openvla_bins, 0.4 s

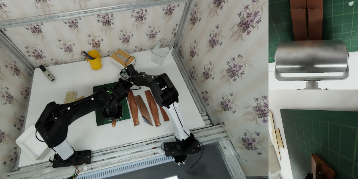R -131 1 994, -80 38 46, 59 35 73, 6. L -113 171 836, 4 60 80, 100 -9 2, 22. Camera 877, -1 -51 -86

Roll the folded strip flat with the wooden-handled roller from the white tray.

128 128 128 128 128 128 17 128 128 128 128 128 127 0
